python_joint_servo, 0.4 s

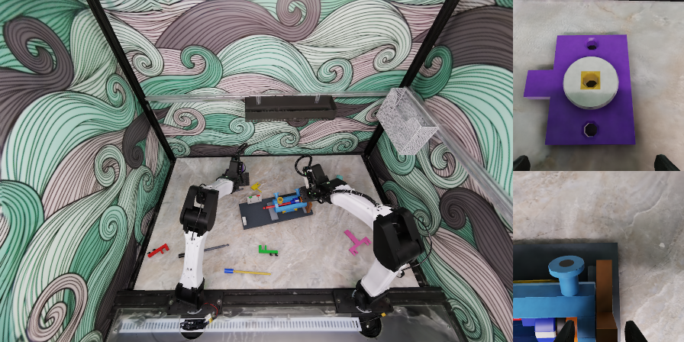R joints 23 101 72 -33 6 11, 403 -152 109, 49 9 -87, 20 -98 1, 37. L joints -16 131 89 -6 -13 -13, 565 184 28, 69 4 -72, 5 -100 0, 92. Camera -114 61 905, 64 1 -77, -1 -100 -2
right.servo_j([0.405, 1.761, 1.263, -0.569, 0.102, 0.187])
right.gripper.move(0.037)
left.servo_j([-0.271, 2.295, 1.562, -0.099, -0.229, -0.220])
left.gripper.move(0.092)

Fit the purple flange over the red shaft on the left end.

right.gripper.move(0.038)
left.servo_j([-0.254, 2.369, 1.632, -0.074, -0.214, -0.204])
